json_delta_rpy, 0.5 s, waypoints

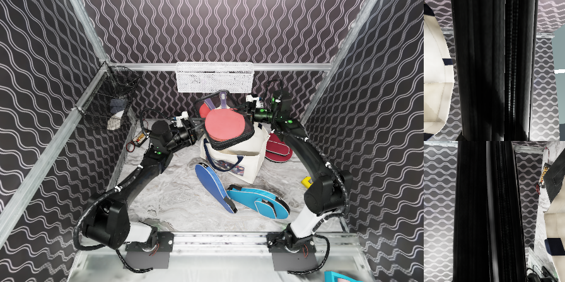R 417 -48 383, 26 96 -11, 1 -11 -99, 33. L 368 63 370, 50 -86 8, 1 10 99, 33. Camera -123 38 883, 62 0 -79, 0 -100 0

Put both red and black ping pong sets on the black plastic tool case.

{"right": {"position": {"x": 0.4, "y": 0.0, "z": 0.0}, "rotation": {"roll": 0.0, "pitch": 0.1, "yaw": 0.0}, "grip": 0.00}, "left": {"position": {"x": 3.9, "y": -5.2, "z": 5.9}, "rotation": {"roll": -0.5, "pitch": -0.5, "yaw": -0.2}, "grip": 0.00}}
